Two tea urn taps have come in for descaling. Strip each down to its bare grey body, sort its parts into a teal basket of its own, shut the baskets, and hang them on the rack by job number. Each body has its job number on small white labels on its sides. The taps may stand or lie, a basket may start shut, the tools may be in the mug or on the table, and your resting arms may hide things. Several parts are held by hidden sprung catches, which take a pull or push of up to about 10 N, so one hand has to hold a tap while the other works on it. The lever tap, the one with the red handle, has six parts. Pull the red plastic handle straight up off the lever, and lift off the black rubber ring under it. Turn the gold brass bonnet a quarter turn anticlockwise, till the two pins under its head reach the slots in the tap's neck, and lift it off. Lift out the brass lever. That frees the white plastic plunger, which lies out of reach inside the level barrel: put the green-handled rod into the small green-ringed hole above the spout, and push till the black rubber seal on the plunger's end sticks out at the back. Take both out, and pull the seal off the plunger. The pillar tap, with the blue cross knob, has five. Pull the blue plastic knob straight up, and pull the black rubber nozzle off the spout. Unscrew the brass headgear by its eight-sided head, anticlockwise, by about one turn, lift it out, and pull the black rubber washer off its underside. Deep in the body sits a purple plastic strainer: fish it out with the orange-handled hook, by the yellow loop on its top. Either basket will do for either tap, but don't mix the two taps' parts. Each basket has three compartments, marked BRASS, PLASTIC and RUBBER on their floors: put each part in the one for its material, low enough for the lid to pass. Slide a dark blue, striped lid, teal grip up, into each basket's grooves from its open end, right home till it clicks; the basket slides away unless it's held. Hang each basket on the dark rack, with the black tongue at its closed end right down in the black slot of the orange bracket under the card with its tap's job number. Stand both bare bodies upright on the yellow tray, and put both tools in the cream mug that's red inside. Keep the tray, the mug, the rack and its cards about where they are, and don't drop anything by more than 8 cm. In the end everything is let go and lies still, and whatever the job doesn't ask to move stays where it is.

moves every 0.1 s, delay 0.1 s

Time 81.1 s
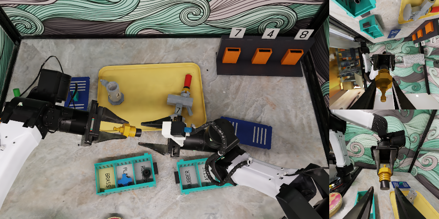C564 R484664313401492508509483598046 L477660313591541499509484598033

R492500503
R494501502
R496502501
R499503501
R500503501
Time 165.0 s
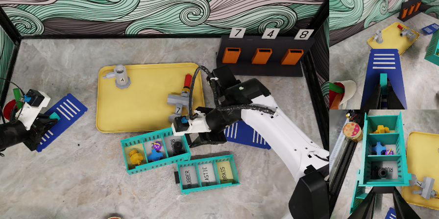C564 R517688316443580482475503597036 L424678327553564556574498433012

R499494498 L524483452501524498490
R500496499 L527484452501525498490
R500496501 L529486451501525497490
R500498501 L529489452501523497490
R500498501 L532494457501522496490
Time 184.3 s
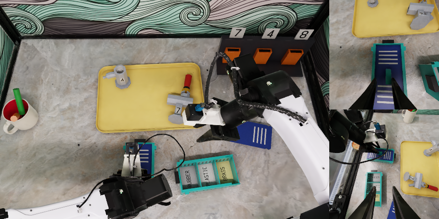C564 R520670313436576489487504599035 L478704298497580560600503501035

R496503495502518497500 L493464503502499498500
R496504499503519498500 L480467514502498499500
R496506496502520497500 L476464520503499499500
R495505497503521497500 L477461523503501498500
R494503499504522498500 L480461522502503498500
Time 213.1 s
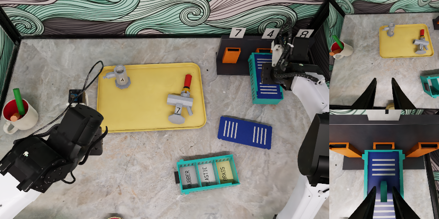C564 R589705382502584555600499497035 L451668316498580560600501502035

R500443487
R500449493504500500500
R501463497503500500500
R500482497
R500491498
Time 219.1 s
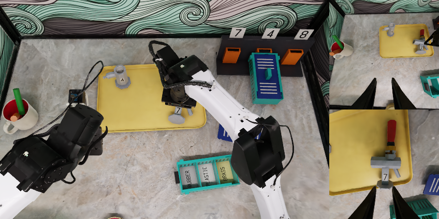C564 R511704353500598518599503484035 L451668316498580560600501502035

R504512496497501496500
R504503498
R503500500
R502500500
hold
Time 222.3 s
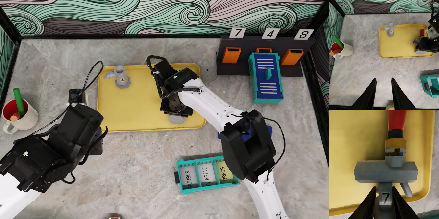C564 R511720353503599515598499482035 L451668316498580560600501502035

R500500500499500500465
R501500499499500500479
R501500499499500500479
R501500499499500500479
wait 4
R501485500 L509500506499502495519
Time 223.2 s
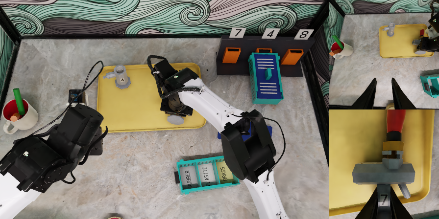C564 R511720354503599515598500482022 L451668316498580560600501502035

R501470500 L519501512497503490519
R499457499501500501490 L529500518496505486510
R497447500504499502490 L534497522497505483500
R491447498509496509490 L528494516499504486500
R485448496513492516490 L519492509501503489500
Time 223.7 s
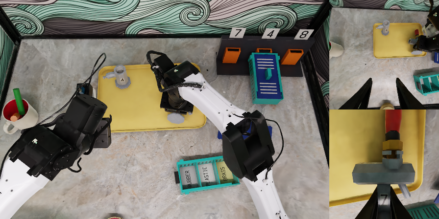C564 R511715352503599510598499482022 L457670320507583556600491500053

R478447493518490522490 L511492504501502493500
R469441498523489526490 L507492504502501495500
R460441504526488530490 L505492504502501496500
R455444507527488531490 L505492504502500496500
R451448505527487531490 L504493503502500497500
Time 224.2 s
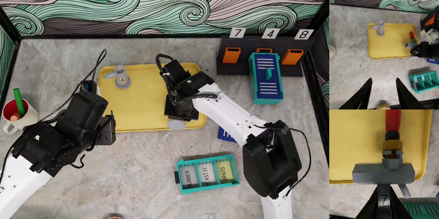C564 R509708344484597515598518491022 L460669322513582555599486498053

R449449503527487532490 L503496502
R447447503528487533490
R447443504529487535490
R455442511527490529490
R454439510527490530490
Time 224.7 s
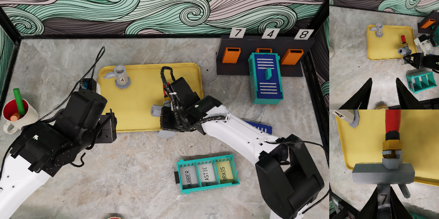C564 R499708337458588522591542506022 L461668322515581556599483498053

R461439514525493525490
R459439507526491528490
R455438503527490531490
R460439504525491529490
R456435503526490531490
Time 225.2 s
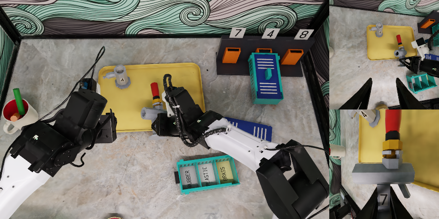C564 R492708334442577527581556517022 L461668322515581556599483498053

R462431509524493528490
R468432511522495524490
R474434512520496520490
R468434506522494525490
R461435498524491530490
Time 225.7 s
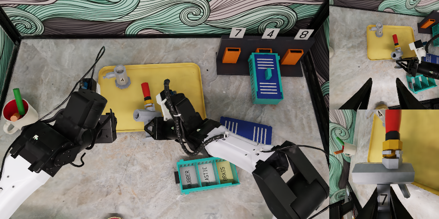C564 R486707333431567529573564525022 L461668322515581556599483498053

R455435492527488535490
R460435496525490531490
R458433497526490534490
R467436503523493528490
R467439498523492529490
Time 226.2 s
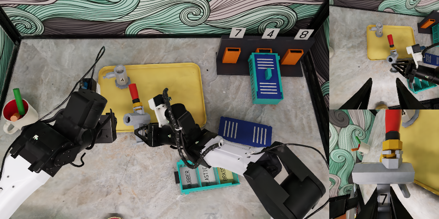C564 R478704329418549528557573537022 L461668322515581556599483498053

R468440494522491529490
R468439492523491530490
R473441494521493527490
R476438495521494526490
R479436496521494526490
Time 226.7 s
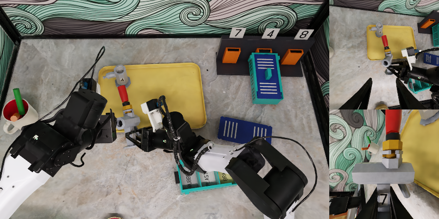C564 R471704327410535526543578546022 L461668322515581556599483498053

R480437495520494525490
R481439493520494524490
R482440492519494523490
R482439492519495524490
R484440493519495523490
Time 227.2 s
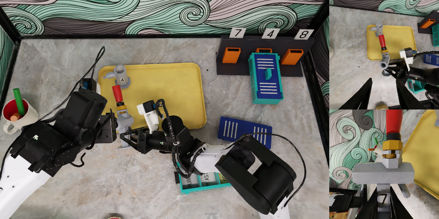C564 R467703326406525523533579551022 L461668322515581556599483498053

R486440495518496521490
R489439496517497519490
R490438497517498519490
R491439498516498518490
R491440498516498518490
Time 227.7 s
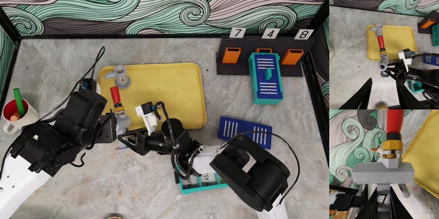C564 R466702325405520522529579553022 L461668322515581556599483498053

R491442498516498517490
R492443498515498517490
R493447499514499515490
R496452501513500514490
R498458502511500512490
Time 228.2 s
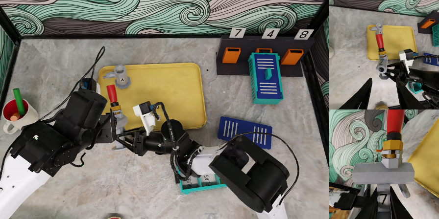C564 R464697324403514521523578558022 L461668322515581556599483498053

R499467503509501509490
R500479502506501506490
R501490501504501503490
R501498501
R501502501
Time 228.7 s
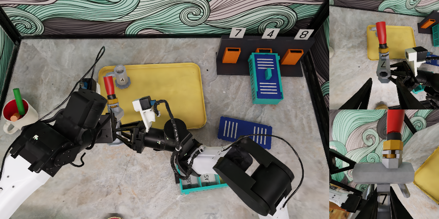C564 R463687324402502521516575564022 L461668322515581556599483498053

R501504501
R501504501
R501504501
R501504501
R500504500
R501504500
R501504501
R501504501
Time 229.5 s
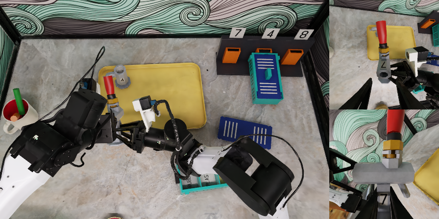C564 R463687324402502521516574565022 L461668322515581556599483498053

R501504500
R500504500
R501504500 L501509502500500498500
R500504500 L502516504501499496500
R500504500 L504521505501499495500
R500504500 L505513505502500495500
R500504500 L507507508502500495500
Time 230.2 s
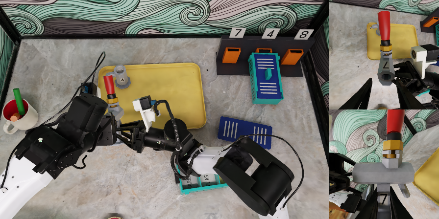C564 R463687324402502522516574565022 L460673322514581556599483499053

R500504500 L507504509502501496500
R500503500 L507506509501501497500
R500503500 L506510507
R500503500 L506512507
R500502500 L505514507
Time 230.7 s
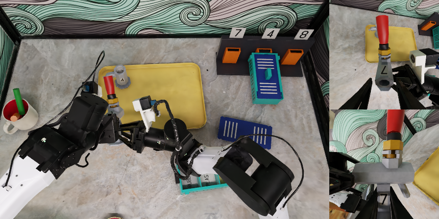C564 R463687324402502522516574565022 L461674325516579559598480499053

R500502500 L505513507
L505511505
L505508503
L504507502
L504506501
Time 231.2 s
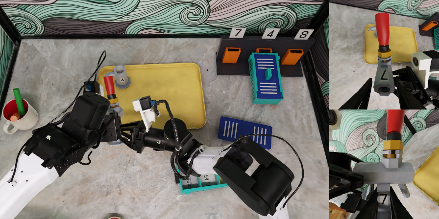C564 R463687324402503522516574565022 L462676327516579559598480500053

L503507501
L503507501
L503507500
L502504500
hold
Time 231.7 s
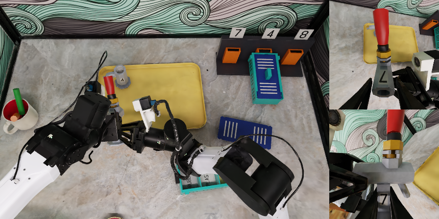C564 R463687324402503522516574565022 L463678327517580558598479499053

hold
hold
hold
hold
L499500500500499500460
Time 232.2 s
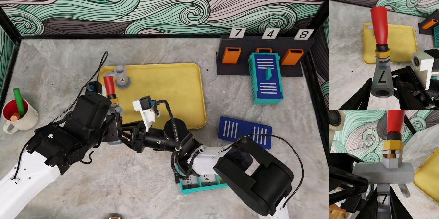C564 R463687324402503522516574565022 L463678327518580558598479498053

L499500500500499500460
L500500500500499500465
L501500500500500499465
L501499500500500499464
hold
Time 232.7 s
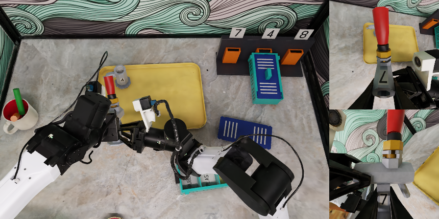C564 R463687324402503522516574565022 L463678327517580558598480499036

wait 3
R500501500500500500516
R500501500500500500516
R500501500500500500514
R500506500 L500496502
R500507500498500498500 L500494503
R500507500498500498500 L500494503
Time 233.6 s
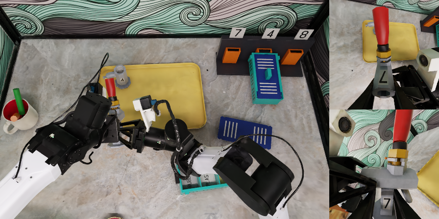C564 R463686324402500522515573566036 L463680326518581556598480498036

R500507500498500498500 L500494503
R500507500 L500494503
R512507497 L500494503
R525507494 L500494503
R535505491 L500494503
R539491492 L500495503
R543483495503496502509 L488494496503500502490
R545481498504492502509 L476495487503500504490
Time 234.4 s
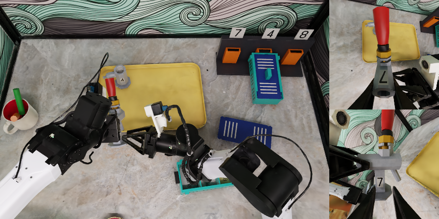C564 R473692322403506522519576562039 L463679327518581556598479499036

R545477496506488502505 L466497480503501507490
R530479492506488502500 L473504481501501507490
R529480488505486501500 L474510478498502509490
R532482487504485500500 L474514474497503510490
R540483488503484498500 L469514469497503511490
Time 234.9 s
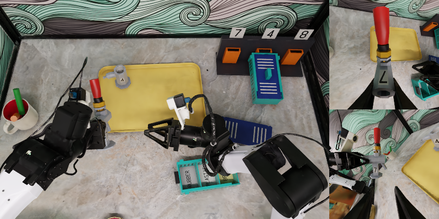C564 R488687324401503515513574566045 L454675322515577562598482499036

R532487491502488498500 L475511475497502509490
R525481489502485498500 L482510470498502510490
R521475490501483497500 L486513465497503511490
R521468493501482497500 L486515459497502512490
R503467496502486498500 L499514463497501512490
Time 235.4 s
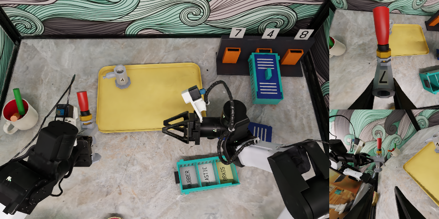C564 R500679325400504502504570571045 L446675311510576564599489497036

R482475492499487497500 L512514470497499512490
R466484491496488496500 L521515475497498512490
R473491491495491497500 L509513485497495510490
R473497496495496497500 L509506495500492510490
R470504499493499497500 L513499502503491510490
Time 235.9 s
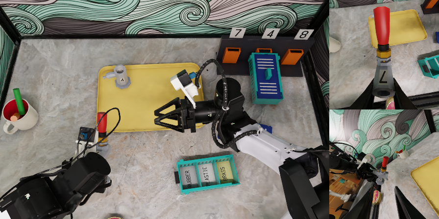C564 R493667325401504489495566575045 L456679299508579561599498489036

R464503502494500497500 L521497502504494510490
R468499501495500498500 L517498502503495509490
R482499503495502498500 L510502504503495510490
R494500504495503498500 L506498505504495509490
R498502504495502498500 L506498505504496510490
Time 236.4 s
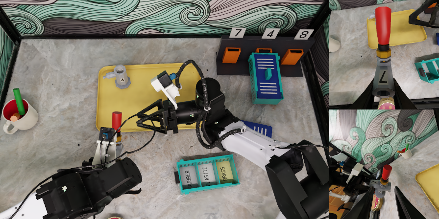C564 R482668324401506487494567574045 L466679300502578562600503492036

R499502504496502498500 L504500504503497510490
R499501503496501498500 L501500504503498510490
R499501503496501498500 L498500503503498510490
R500501502497501499500 L498500503503498510490
L498500503502498510490
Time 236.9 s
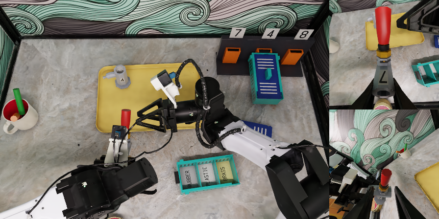C564 R482668325401507488496568573045 L472679301500577564600505493036

L498501502502499510490
L496501502502499510490
L492501501502499510490
L490501501502499510490
L489501500502499510490
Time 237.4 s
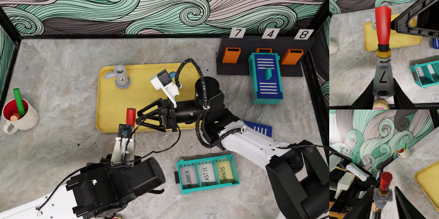C564 R482668325401507489497569572045 L475679302500577564600506493036

L489501500502499510490
L489501500502499510490
L490501500502499509490
L491501500501499507490
L494501500500499504490
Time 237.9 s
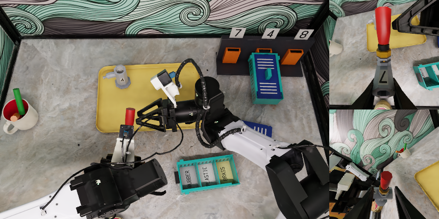C564 R482668325401507489497569572045 L473679302495576565599512494036

L496500500
hold
hold
hold
hold
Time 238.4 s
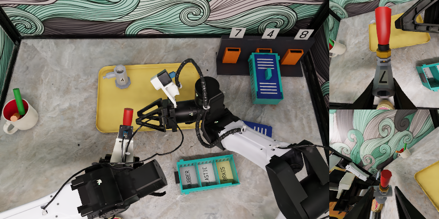C564 R482668325401507489497569572045 L472679302492576565599515494036

R493501501498500502500
R487502502497500503500
R484502503497500504500
R487497502499500503500
R489490501502500504500
R489486501504500504500
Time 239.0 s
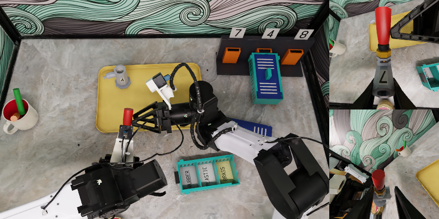C564 R479672325401506488496574567045 L472679302492576565599515494036

R488487501504500503500
R487488501503500502500
R487489501503500502500
R487490502503500502500
R490493502
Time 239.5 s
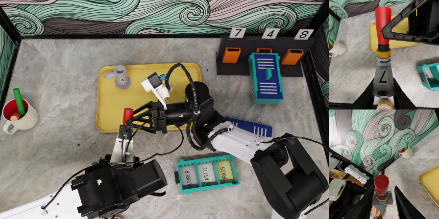C564 R475671325401504488494573569045 L472679302492576565599515494036

R494493502
R496492502
R496491502
R496490502
R497490502
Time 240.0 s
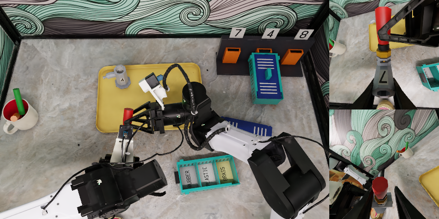C564 R474671325401504488495573568045 L472679302492576565599515494036

R497492501
R498495500
R499497500
R499498500
hold
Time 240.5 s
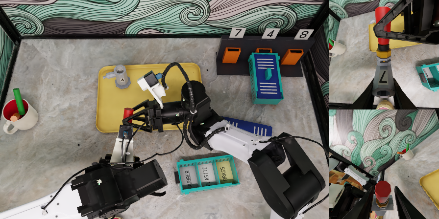C564 R473669325401503488494571570045 L472679302492576565599515495036

hold
hold
hold
R500500500500500500460
R500500500500500500460
R500500500500500500476
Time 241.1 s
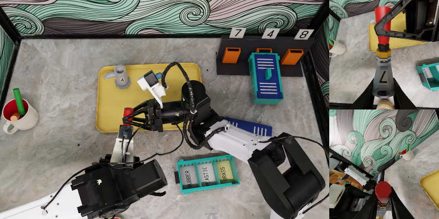C564 R473669325401503488493571570024 L472679302492576565599515495036

R501501502499501499478
R501501502499501499478
R501501502499501499478
R501501502
hold
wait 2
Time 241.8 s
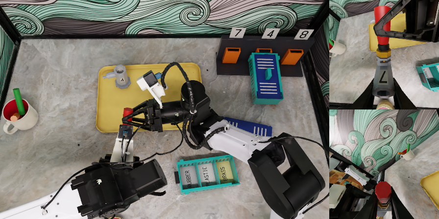C564 R473669325401503487493571570024 L472679302492576565599515495036

R502501506500503500490 L498508493496501502490
R504500512500505500490 L495515487491502503490
R505499515500507500490 L492519483488502505490
R505498519501509500490 L490522479485503507490
R506496522502510501490 L488524477484503508490
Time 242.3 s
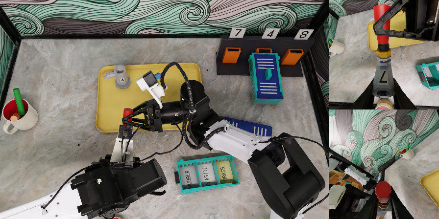C564 R473670325401504487494572569024 L472679302493577563599514494036

R507494525503511502490 L487525475483504509490
R507492525504512502490 L486525475484504509490
R507491527505513503490 L485526473483504510490
R507489529506513504490 L483527471482504511490
R508487531507514504490 L482529469481504512490
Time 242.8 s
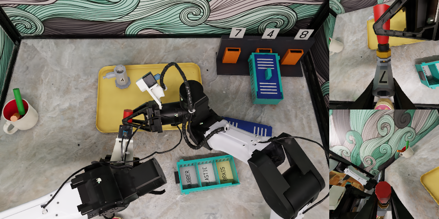C564 R473671325401505487495574567024 L472680301493578562599513494036

R509486532508515504490 L480530468480504512490
R509485534509516505490 L479530467479504513490
R508485527508512505490 L482525473484503512490
R503487511507505504490 L487518483490502509490
R500489503506501504490 L490514488493501507490
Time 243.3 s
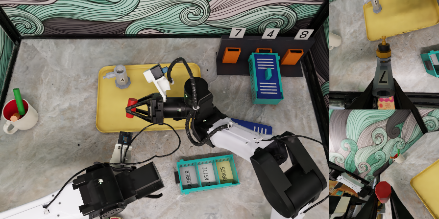C564 R475670333400505502505573569024 L470685295490586550598518489036

R500489501506499503490 L490513490494501506490
R500489499506499503490 L490512491495501506490
R500490499506499503490 L490512492495501506490
R501492499505499503490 L491510493496501506490
R501494498504499502490 L494507495497501504490
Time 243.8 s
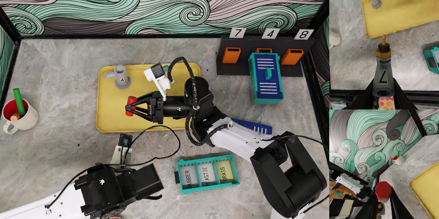C564 R475668334400504503504571571024 L468687293488587547597520488036

R501496499 L497503497
L498501499
hold
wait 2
R510507494497502493490
R519514488494504486490
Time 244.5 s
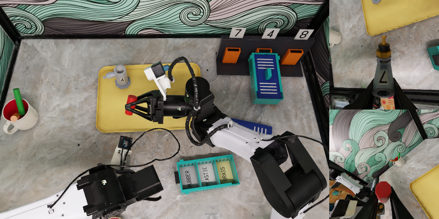C564 R475667334400502503504568573024 L467688292486588545597522487036

R528519483491506480490
R532523480490508476490
R533531481488509473490
R534542480485510471490
R535549479483510470490
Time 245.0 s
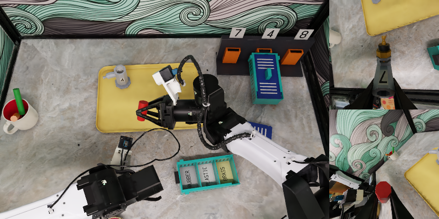C564 R484667329403522509522568570024 L467688292486588545597522487036

R537550477483511469490
R539547476484510469490
R540544475485510470490
R540541474485509470490
R540538473486509470490
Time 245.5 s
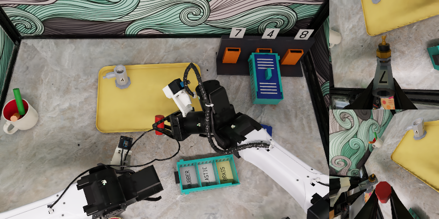C564 R495679323416553515551565556024 L467688292486588545597522487036

R539534472486509471490
R539529473487509471490
R538526473488509472490
R538525472488508472490
R540526471488508471490
